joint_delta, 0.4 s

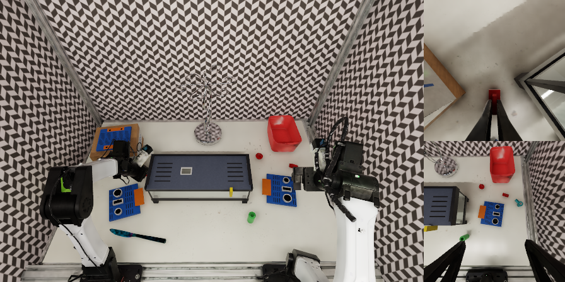R joints -16 57 71 -69 -10 -14, 239 -344 268, 58 0 -82, 1 -100 0, 96. L joints 1 106 58 -15 16 31, 408 262 26, 43 -28 -86, -56 -83 -1, 6. Camera -119 -37 889, 63 0 -78, 0 -100 -1

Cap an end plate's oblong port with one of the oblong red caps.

L502464535411502505494
